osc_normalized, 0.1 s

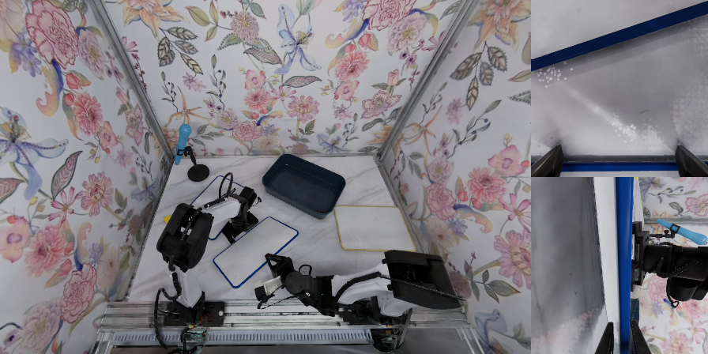R 151 52 112, 71 62 -33, 26 20 94, 13. L 295 166 14, 5 1 -100, 66 -75 2, 94. Camera -124 61 886, 64 0 -77, -1 -100 -1

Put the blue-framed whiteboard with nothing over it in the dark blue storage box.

[-0.009, -0.015, -0.029, -0.007, 0.007, -0.002, 1.00, 0.000, 0.000, 0.000, 0.000, 0.000, 0.000, -1.00]
